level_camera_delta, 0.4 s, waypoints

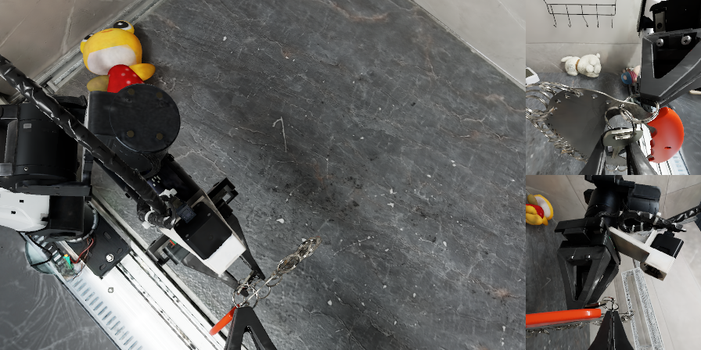R -15 399 -30, -14 5 99, 28 -95 9, 1. L -17 443 13, 67 28 -69, -71 -1 -70, 21. Camera 750, 0 97 26, 100 0 0

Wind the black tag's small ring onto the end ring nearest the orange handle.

R501501501500500500499 L500505500500500501497
